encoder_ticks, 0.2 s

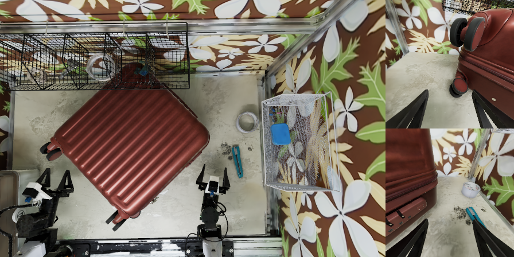R joints 2 83 10 59 14 -1, 348 -323 96, 95 -19 -26, -17 -98 8, 77. L joints 0 84 8 66 5 -6, 349 286 112, 98 -11 -19, -9 -99 11, 77. Camera 449 -241 933, 7 0 -100, -2 -100 0
2073,2992,2164,2716,2213,2033,77,2045,3005,2143,2800,2108,1984,77

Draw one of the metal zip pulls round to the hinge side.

2078,2894,2232,2543,2187,2024,76,2073,2944,2222,2652,2186,2025,76
